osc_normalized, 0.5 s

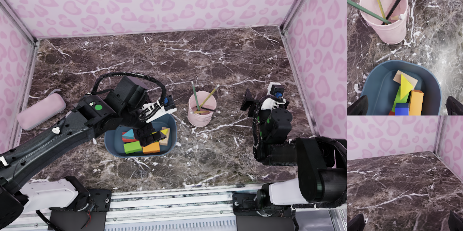R 369 -310 110, 98 -4 -21, -5 -100 -5, 94. L 221 48 167, 18 -54 -82, -94 -33 1, 94. Camera -47 -10 851, 40 1 -92, 3 -100 0

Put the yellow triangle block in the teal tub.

[0.000, 0.000, 0.000, 0.000, 0.000, 0.000, -0.99, -0.001, -0.002, 0.002, -0.003, -0.003, -0.001, -1.00]
